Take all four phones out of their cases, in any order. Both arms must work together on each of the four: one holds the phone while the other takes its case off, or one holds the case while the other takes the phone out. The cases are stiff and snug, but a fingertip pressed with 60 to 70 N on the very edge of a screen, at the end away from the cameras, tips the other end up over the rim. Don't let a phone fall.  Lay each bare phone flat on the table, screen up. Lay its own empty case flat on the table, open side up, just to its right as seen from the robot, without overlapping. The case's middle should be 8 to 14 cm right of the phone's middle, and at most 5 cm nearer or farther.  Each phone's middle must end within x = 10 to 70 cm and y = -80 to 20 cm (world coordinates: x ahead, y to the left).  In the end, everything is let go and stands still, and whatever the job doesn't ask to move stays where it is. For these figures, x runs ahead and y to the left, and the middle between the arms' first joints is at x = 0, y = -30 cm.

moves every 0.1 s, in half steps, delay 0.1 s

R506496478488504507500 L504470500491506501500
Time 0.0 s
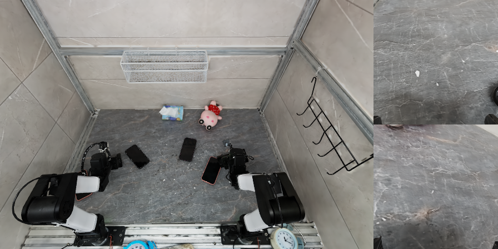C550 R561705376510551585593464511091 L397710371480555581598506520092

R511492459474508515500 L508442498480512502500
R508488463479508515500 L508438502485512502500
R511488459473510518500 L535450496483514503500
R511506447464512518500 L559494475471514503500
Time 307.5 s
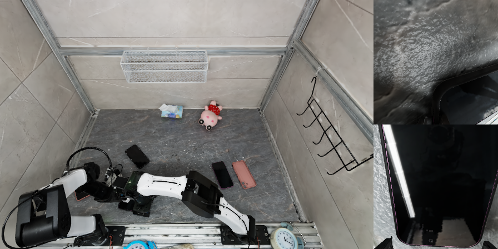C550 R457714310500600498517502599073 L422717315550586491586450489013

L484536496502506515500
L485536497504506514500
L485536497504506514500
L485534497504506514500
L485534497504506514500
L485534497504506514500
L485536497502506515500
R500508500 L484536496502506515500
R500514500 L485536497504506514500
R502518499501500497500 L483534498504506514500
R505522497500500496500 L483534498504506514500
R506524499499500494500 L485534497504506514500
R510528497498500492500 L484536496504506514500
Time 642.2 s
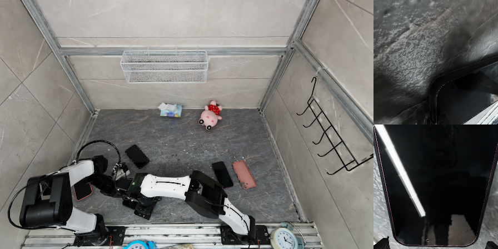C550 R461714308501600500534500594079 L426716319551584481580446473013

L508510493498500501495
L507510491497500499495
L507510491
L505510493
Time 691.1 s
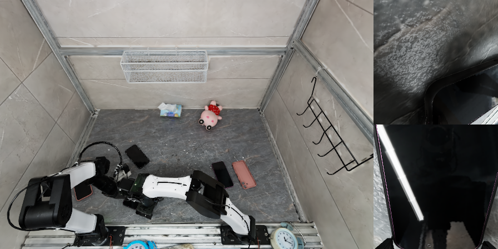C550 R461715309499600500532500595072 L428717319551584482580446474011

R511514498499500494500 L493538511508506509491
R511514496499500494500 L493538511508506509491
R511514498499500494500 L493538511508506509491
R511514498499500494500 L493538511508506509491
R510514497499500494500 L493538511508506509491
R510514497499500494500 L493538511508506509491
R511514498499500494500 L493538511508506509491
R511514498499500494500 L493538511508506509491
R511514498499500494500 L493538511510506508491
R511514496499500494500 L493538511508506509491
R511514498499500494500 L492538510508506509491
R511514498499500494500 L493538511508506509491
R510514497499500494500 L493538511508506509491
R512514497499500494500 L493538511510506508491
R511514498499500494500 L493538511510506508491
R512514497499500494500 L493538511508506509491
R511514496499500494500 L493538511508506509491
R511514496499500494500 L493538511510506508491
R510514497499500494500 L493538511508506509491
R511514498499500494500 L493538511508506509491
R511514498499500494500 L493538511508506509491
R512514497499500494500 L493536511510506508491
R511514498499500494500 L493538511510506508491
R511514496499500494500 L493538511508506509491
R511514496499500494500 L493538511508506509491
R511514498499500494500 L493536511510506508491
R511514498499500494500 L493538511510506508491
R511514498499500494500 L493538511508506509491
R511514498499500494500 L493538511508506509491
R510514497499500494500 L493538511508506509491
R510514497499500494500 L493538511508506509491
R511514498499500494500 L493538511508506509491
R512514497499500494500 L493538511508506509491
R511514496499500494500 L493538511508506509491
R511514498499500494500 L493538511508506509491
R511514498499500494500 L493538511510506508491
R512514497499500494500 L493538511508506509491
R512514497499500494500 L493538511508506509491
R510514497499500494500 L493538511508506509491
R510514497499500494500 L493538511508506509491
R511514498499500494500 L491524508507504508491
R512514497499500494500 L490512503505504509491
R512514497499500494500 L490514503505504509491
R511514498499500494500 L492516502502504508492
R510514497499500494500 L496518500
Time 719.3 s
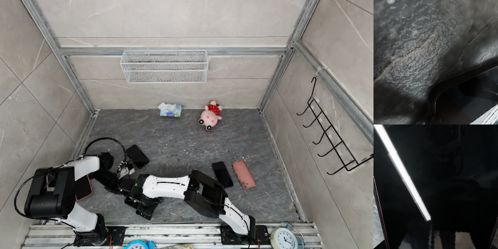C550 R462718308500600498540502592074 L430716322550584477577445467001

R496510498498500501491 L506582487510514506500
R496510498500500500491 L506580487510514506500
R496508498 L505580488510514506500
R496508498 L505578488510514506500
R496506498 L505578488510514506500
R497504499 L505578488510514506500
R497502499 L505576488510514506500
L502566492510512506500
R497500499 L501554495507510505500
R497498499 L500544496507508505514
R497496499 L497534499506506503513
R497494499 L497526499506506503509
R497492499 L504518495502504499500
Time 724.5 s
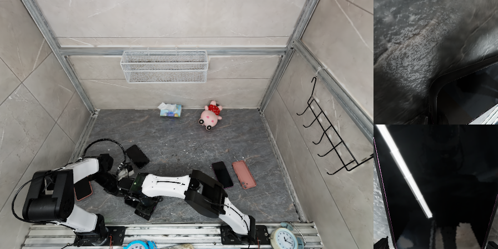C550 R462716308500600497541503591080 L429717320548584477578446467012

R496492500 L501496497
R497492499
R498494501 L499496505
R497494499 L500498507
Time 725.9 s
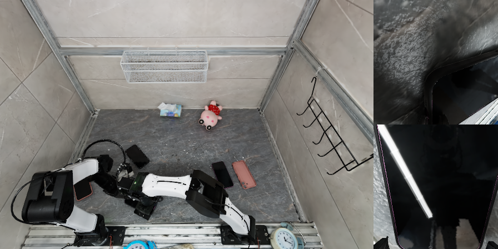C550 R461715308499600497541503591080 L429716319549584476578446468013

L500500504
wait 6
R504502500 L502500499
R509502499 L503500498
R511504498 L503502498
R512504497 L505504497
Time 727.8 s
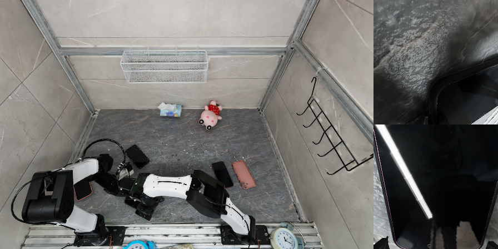C550 R463715308500600497541503591080 L429717321549585479578447467013

L508542479497508502500
L507540477497508502500
L507540477497508502500
L508540479498508501500
L507540480498508501500
L507540477497508502500
L507540477497508502500
L508540479498508501500
L508540479498508501500
L505530485498504501500
L504520491502500499500
L502508496497500499500
L501496502495498499500
L502492496
L503490494
L505494488
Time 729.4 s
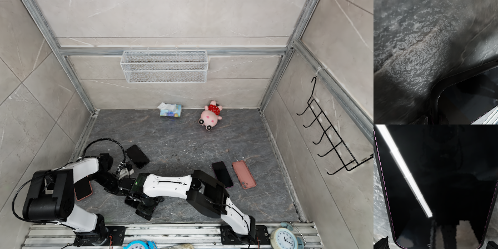C550 R463715308500600497541503591080 L429716322549584479578446468013

L504498486
L502498487
L502498487
L504498486
L504498486
L504498486
L502500487
L503500489
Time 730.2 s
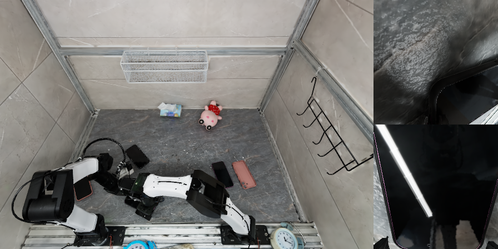C550 R463715308500600497541503591080 L429716321549584479578446468013

L501502490
L502502492
L501502495
hold
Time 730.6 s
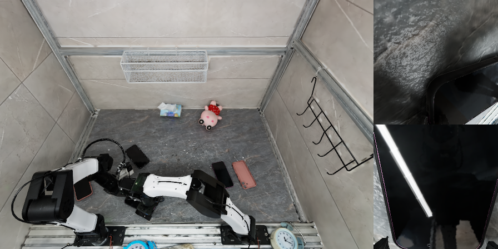C550 R463715308500600497541503591080 L430716320550584478578446469013

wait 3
L502500499500502500500
L503502498497502499500
L502504496
L501504497
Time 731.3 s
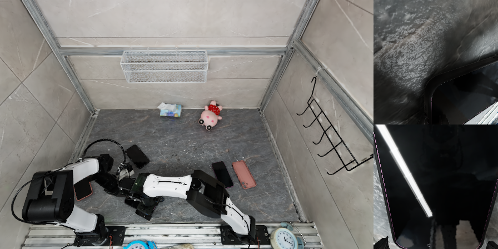C550 R463715308500600497541503591080 L430716320550584477578445469013

L500508493493502500500
L502510487491502501500
L504514479488504500500
L504514472487504498500
L503514473488504500500
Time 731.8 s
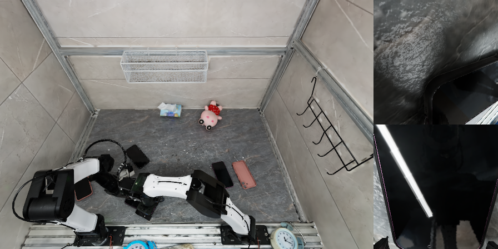C550 R463715308500600497541503591080 L430717319550583476577445469013

L502516476488504500500
L501518478491504501500
L502524483494504501500
L501528486497504502500
L500534488498506504500
L500538493499506503500
L501542495502506503500
L500540493500506504500
L500540493502506503500
L501538497502506503500
L501538497502506503500
L501538497502506503500
L501538497502506503500
L501538497502506503500
L501538497502506503500
R500498500 L506538494503508501500
R500498500498500501500 L509538492502508499500
L509538492502508499500
L509538492502508499500
L509538492502508499500
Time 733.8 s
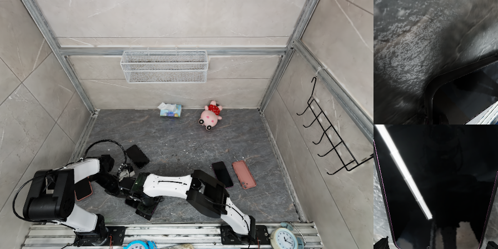C550 R463715308500600496541503591080 L430717319550583476577444469013

L509538492502508499500
L509538492502508499500
L509538492502508499500
L508538493503508501500
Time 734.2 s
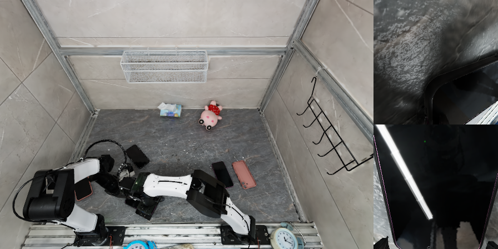C550 R463715308499600496541504591080 L431717319550583476577444469013

L508538493503508501500
L508538493503508501500
L508538493503508501500
L508538493503508501488
L508538493503508501488
L508538493503508501489
L508538493503508501489
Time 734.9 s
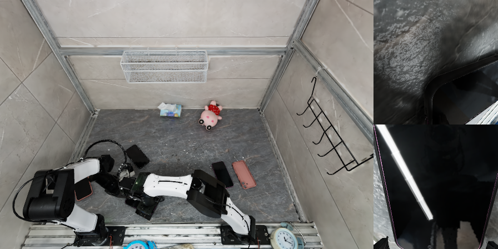C550 R463715308499600496541504591080 L431717319551583476577444469011

L508538493503508501489
L508538493503508501490
L508538493503508501490
L508538493503508501490
L508538493503508501490
L508538493503508501490
L508538493503508501490
L508538493503508501490
L508538493503508501490
L509538495504508502490
L510540497507508505490
L507540496507508508490
L506540494506506510491
L502540492503506510491
L499540491503508510491
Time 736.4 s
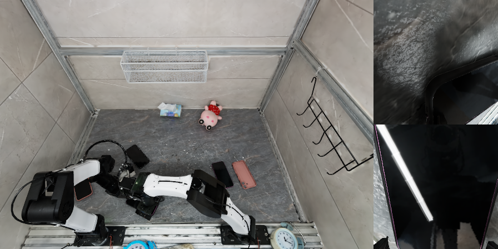C550 R463715308499600496541504591080 L432717319550583477577445468009

L500500500500500500504
L500500500500500500508
L499500498500500500506
hold
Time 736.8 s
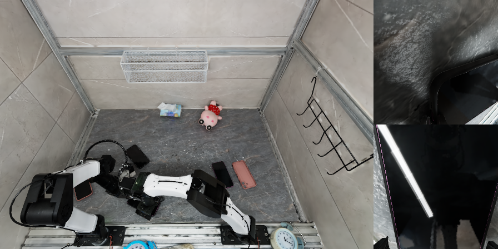C550 R463715308499600496541504591080 L432716319550584478577445467009

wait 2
L500508500501502502500
L501516502502502503500
L501522502505504504500
L501526502506504506500
L503532501506506506500
L503538501506506506500
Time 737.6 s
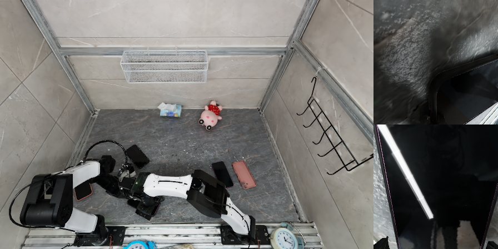C550 R463715308499600496541504591080 L432716319550584479577446467009

L502538499504506507500
L501538497503506510500
L501538497505506513500
L501538497504506511500
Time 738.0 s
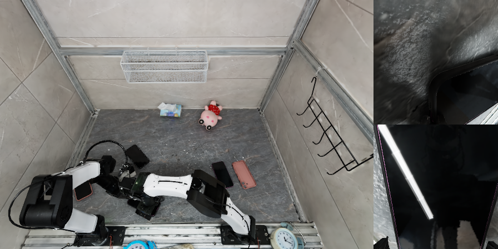C550 R463715308499600496541504591080 L432717319549585479578447467009

L499536498503506510500
L499536498502506508500
L498538497502506508500
L498538497502506508500
L498538497502506508500
L498538497502506508500
L498538497502506508500
L499528498502504503500
L499518498500500500500
L499508498497498502505
L498496501493498504505
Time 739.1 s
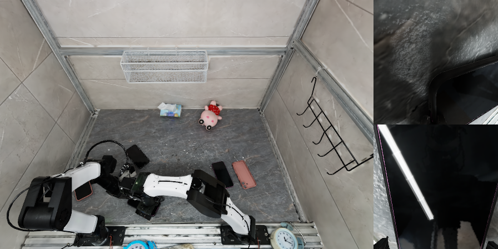C550 R463715308499600496541504591080 L432717319548586480579448467010

L496492493495498503500
L492490486
L489490490
L489494490
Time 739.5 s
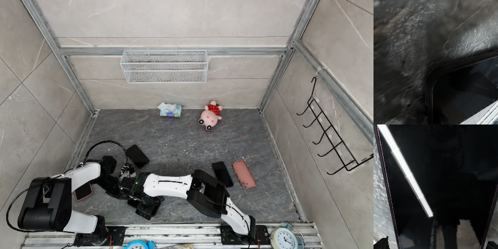C550 R463715308499600496541504591080 L433715317547585479579448468013

L487500486
L485504483
L484506481
L486506485
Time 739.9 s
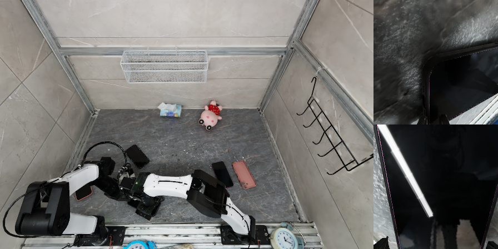C550 R463715308499600496541504591080 L432715315548585478579448469013

L488506491
L490506499
L491506501
L491506501
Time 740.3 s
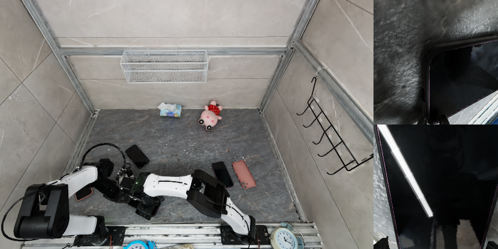C550 R463715308499600496541504591080 L431715313548585478579447469013

L491506501
L492506502
L494506501
L494504501
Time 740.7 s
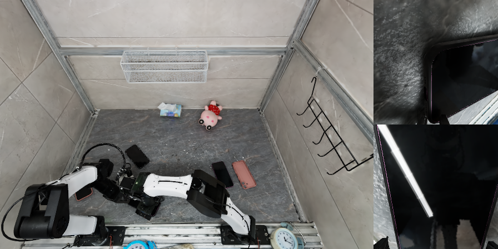C550 R463715308499600496541504591080 L431715313548585478579448468013

L497504502
hold
hold
hold
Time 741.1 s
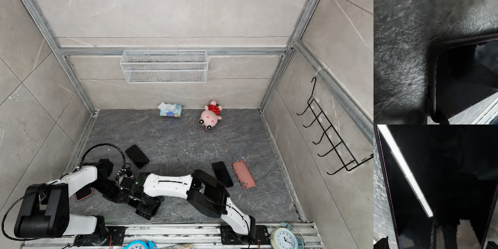C550 R463715308499600496541504591080 L430716313547586478580449468013

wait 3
L502500499
L502502496497502499500
L503504494496502500500
L503504494493502500500
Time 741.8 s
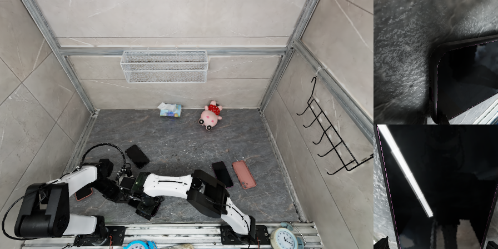C550 R463715308499600496541504591080 L430716313547586478580449468013

L502504492494502501500
L502506487493502500500
L504510479491502501500
L505512469488502500500
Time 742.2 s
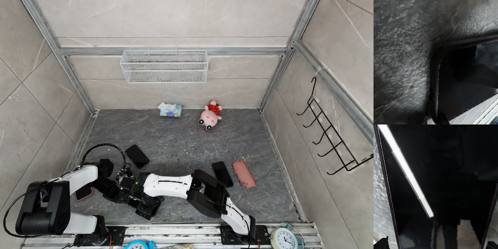C550 R463715308499600496541504591080 L430717313547585477580448469013

L505512469488502500500
L504514472488504500500
L504516475491504501500
L504522479494504501500
L503526482496504500500
L504530484498506501500
L504534486499506503500
L503538494504506502500
L504536495504506502500
L502536496504506502500
L502534496506506503500
L503534498506506503500
L503534498506506503500
L504536495504506502500
L504536495504506502500
L502534496504506502500
L503526498503504501500
L502516499500500500500
L500504500503500501500
L498496497504498500500
L501494502
L504490511
L505494509
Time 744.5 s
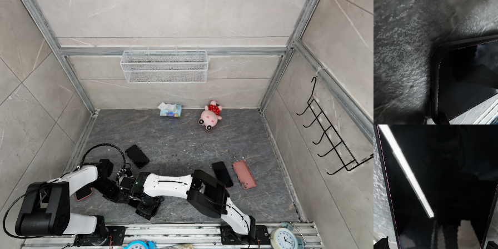C550 R463715308499600496541504591080 L430716313547585478580448469013

L503496510
L503496510
L503496510
L503496510
L503496510
L503496510
L502496511
L500496507
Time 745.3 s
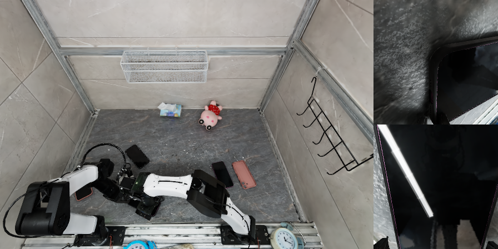C550 R463715308499600496541504591080 L431716314547586478580448469013

L500498504
hold
L501500497
L504502495497502499500
L503504494
L503504494496502500500
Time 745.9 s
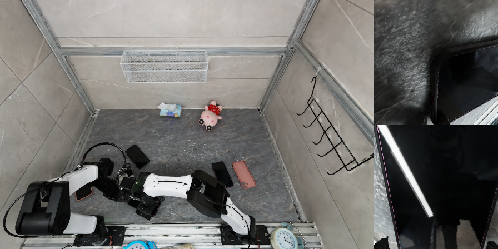C550 R463715308499600496541504591080 L431716314547586478580449469013

L502506492496502500500
L502508487493502500500
L502510480491502501500
L503512470488504500500
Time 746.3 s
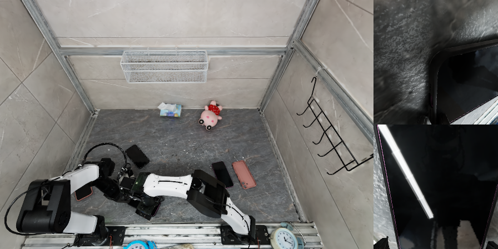C550 R463715308499600496541504591080 L431717314546585476580448469013

L503512470488504500500
L503514473491504501500
L502516476493504500500
L502522480496504500500
L503526482497506502500
L503532485499506503500
L502536487501506502500
L502540492504506502500
L501540490504506502500
L501538490504506502500
L502538492504506502500
L501538490504506502500
L501538490504506502500
L502538492504506502500
L501540490504506502500
L501538490504506502500
L500540493504508502500
L501544495504508502500
L501546495505508504500
L501548495505508504500
L501550495506508503500
L501552495506508503500
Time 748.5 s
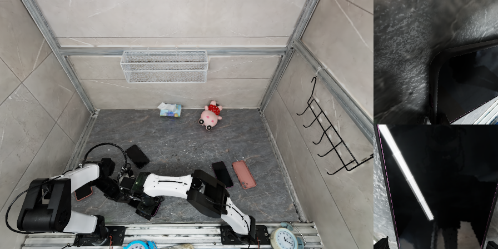C550 R463715308499600496541504591080 L431717314546585475580448470013

L501550497509508504500
L502550499509508504500
L502550499509508504500
L502548499509508504500
L502548499509508504500
L502548499509508504500
L502550499509508504500
L502550499509508504500
L502548499509508504500
L502548499509508504500
L502548499509508504500
L502550499509508504500
R501500502500502500500 L500536500504504502500
R502500503498504501500 L500524500500500500500
R504500502 L500510500502500496500
R504502502 L498496497508498493500
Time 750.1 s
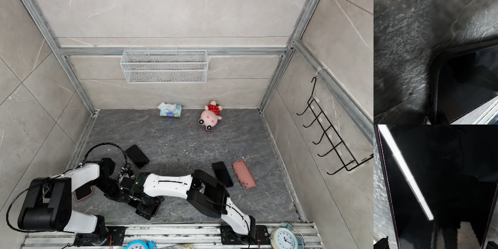C550 R463715308499600496541504591080 L431717314547585475580447471013

L502494503508500493500
L506492510507502496500
L504494519504502495500
L500492523
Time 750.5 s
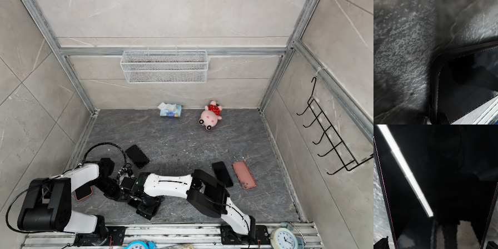C550 R463716308500600496541504591080 L431716315548585477579447470013

L496496521
R498496501 L496496516
R498496501 L494496513
R497496499 L494496513
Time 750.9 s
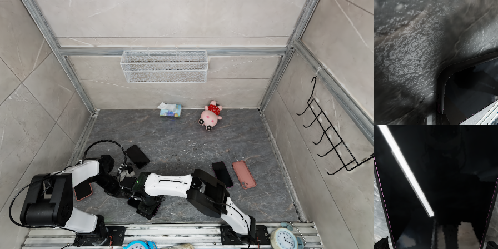C550 R463716308500600495542505591080 L430716319548585477579447469013

R498496501 L495496507
L498500501
L500502496
L500500493
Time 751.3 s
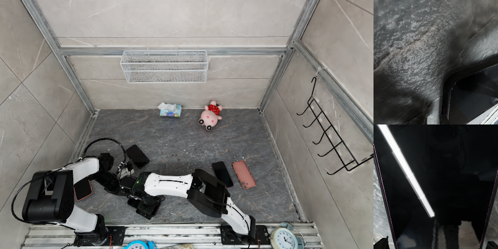C550 R463715308499600495542505590080 L430716321548585478579447469013

L501500495
L500498496
L500498496
L500498496
L501498495
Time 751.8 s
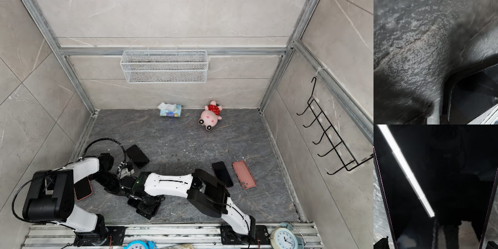C550 R463715308499600495542505590080 L429716321548585478579447468013

L501498495
L501500495
L501500495
L502500496
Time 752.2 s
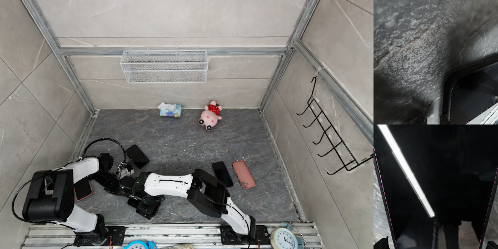C550 R463715308499600495542505590080 L429716321549584477578446468013

L502500496
hold
hold
R505498497500496500500 L501496497
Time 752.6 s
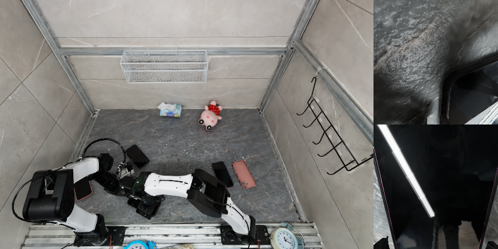C550 R463715308499600495542505590080 L430716321549584477578446468013

R512498493498492501500 L501490497
R517498493498494501500 L509490499
R517500493500494500500 L514492504
R512502493 L518492508
R510506494 L520494511
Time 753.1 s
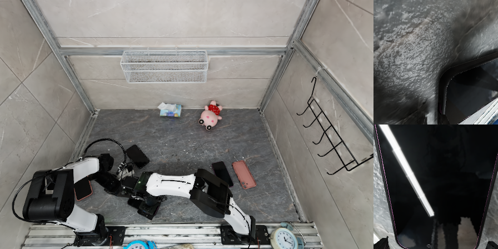C550 R465714308498600495541505591080 L430716320549583475578445469013

R510508494 L519494512
R507508496 L514498515505496501500
R504506495 L511502515507496500500
R504506495 L506504515507496500500
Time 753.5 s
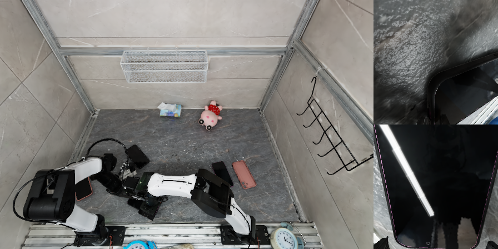C550 R466714307498600495541505591080 L433716319549583474578444470013

R504506495 L505504513507496500500
R504506495 L505504509
R503506498 L504504507
R502504499 L503502505
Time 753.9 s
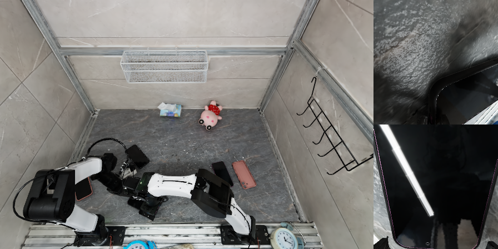C550 R466715307499600495541505591080 L433716320550583476578445470013

L503502505
L505502504
L504502502
hold
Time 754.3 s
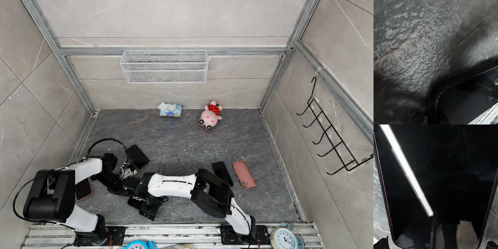C550 R466715307499600495540505592080 L433716320550584476578445470013

hold
hold
hold
hold
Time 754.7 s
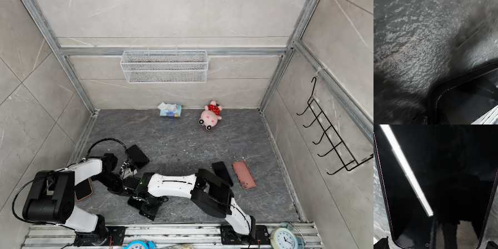C550 R466715307499600495540505592080 L434716321550584478578446470013

hold
L499498494
L497498488
L497498488
L497498490
L497500495
L497500495
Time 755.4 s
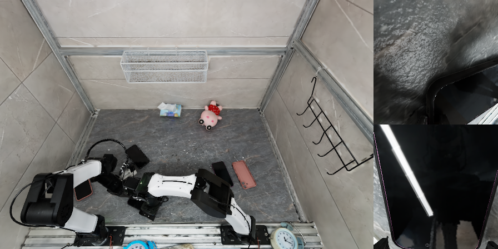C550 R466715307499600495540505592080 L434716320550584478578446469013

L497500495
L497500495
L497500495
L499500494
L500500496
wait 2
